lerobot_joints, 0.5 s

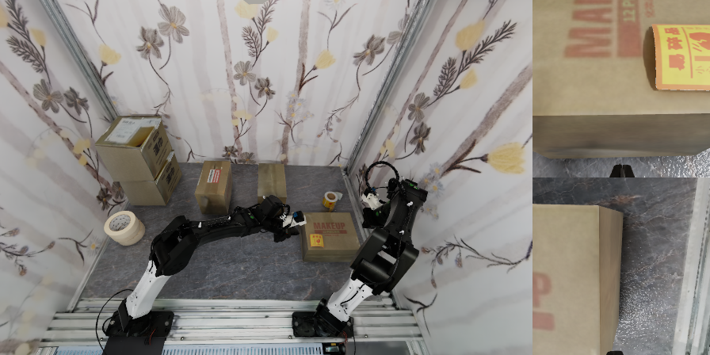R joints -39 103 96 -81 -14 -41, 292 -484 171, 17 17 -97, 5 -99 -16, 0. L joints -53 131 99 -8 29 20, 292 -230 101, 0 -83 -56, -100 0 0, 0. Camera -111 -86 883, 67 -2 -75, 0 -100 3
{"right_j1.pos": -39.0, "right_j2.pos": 103.1, "right_j3.pos": 96.4, "right_j4.pos": -81.2, "right_j5.pos": -13.7, "right_j6.pos": -40.6, "right_grip.pos": 0, "left_j1.pos": -53.0, "left_j2.pos": 131.0, "left_j3.pos": 99.4, "left_j4.pos": -7.6, "left_j5.pos": 29.1, "left_j6.pos": 20.4, "left_grip.pos": 0}

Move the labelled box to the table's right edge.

{"right_j1.pos": -33.0, "right_j2.pos": 104.7, "right_j3.pos": 101.7, "right_j4.pos": -74.2, "right_j5.pos": -11.5, "right_j6.pos": -34.4, "right_grip.pos": 0, "left_j1.pos": -54.1, "left_j2.pos": 136.7, "left_j3.pos": 99.3, "left_j4.pos": 3.2, "left_j5.pos": 29.2, "left_j6.pos": 17.1, "left_grip.pos": 73}
